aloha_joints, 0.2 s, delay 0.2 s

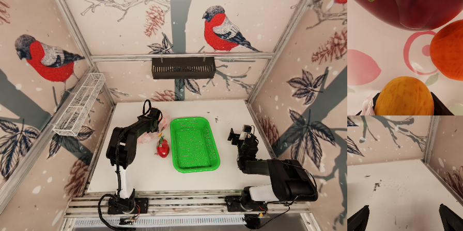R joints -2 82 14 59 11 1, 363 -347 125, 96 -23 -18, -23 -97 2, 94. L joints -16 115 79 -32 0 -52, 437 177 32, 34 -9 -94, 54 -80 27, 62. Camera -105 62 864, 64 0 -77, -2 -100 -1
[-0.282, 2.013, 1.385, -0.564, 0.005, -0.914, 0.66, -0.035, 1.439, 0.237, 1.031, 0.198, 0.016, 1.00]

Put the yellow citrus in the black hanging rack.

[-0.277, 1.784, 1.300, -0.475, 0.000, -0.772, 0.60, -0.035, 1.439, 0.237, 1.031, 0.198, 0.016, 1.00]
